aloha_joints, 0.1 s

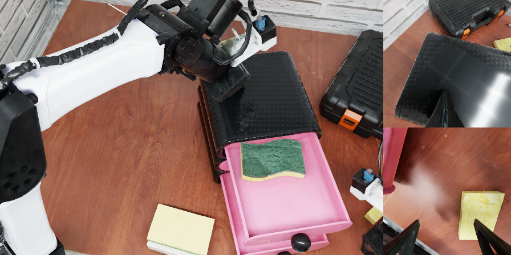R joints -2 67 35 -52 -7 -51, 181 -292 53, 9 12 -99, 75 -66 -1, 88. L joints -33 101 88 -40 12 16, 368 16 201, 37 -50 -79, -80 -60 0, 0. Camera -101 24 766, 53 9 -84, 18 -98 1
[-0.582, 1.763, 1.539, -0.702, 0.202, 0.275, 0.00, -0.027, 1.168, 0.609, -0.914, -0.126, -0.889, 0.95]

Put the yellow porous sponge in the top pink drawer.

[-0.583, 1.780, 1.538, -0.727, 0.196, 0.271, 0.00, -0.200, 1.314, 0.676, -0.861, -0.152, -1.063, 0.96]
